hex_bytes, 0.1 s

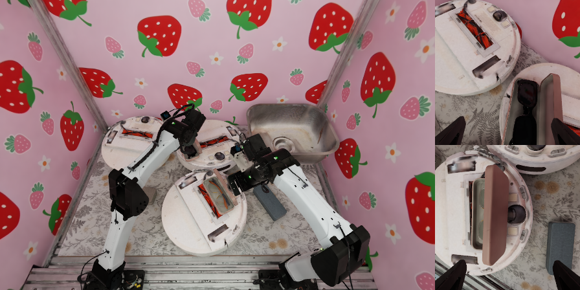R 92 682 403, -28 91 29, 85 10 51, 95. L -170 695 626, -38 69 62, 77 -14 62, 95. Camera 908, 1 76 65, 100 -1 0

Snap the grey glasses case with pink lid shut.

81178B82D80B7F57F900E8078768177BE81581E00E
